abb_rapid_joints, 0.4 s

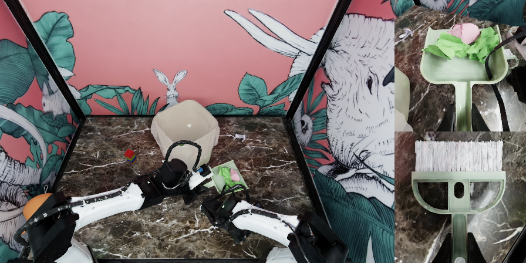R joints 51 78 38 -60 20 112, 137 -221 40, 15 -34 -93, -86 -51 4, 17. L joints -52 94 60 -4 13 11, 249 -88 154, 27 -76 -59, -94 -35 2, 18. Camera -104 -57 912, 63 -1 -78, -1 -100 0
T_ROB_R: MoveAbsJ [51.0,78.0,38.4,-60.5,19.8,112.0], vmax, fine, tool0;
T_ROB_R: g_MoveTo 17.5;
T_ROB_L: MoveAbsJ [-52.1,93.5,60.0,-3.5,13.2,10.6], vmax, fine, tool0;
T_ROB_L: g_MoveTo 17.9;

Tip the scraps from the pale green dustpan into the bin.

T_ROB_R: MoveAbsJ [51.1,82.9,35.4,-52.8,24.4,114.0], vmax, fine, tool0;
T_ROB_R: g_MoveTo 3.7;
T_ROB_L: MoveAbsJ [-50.7,88.0,70.8,-14.3,15.1,10.5], vmax, fine, tool0;
T_ROB_L: g_MoveTo 5.1;
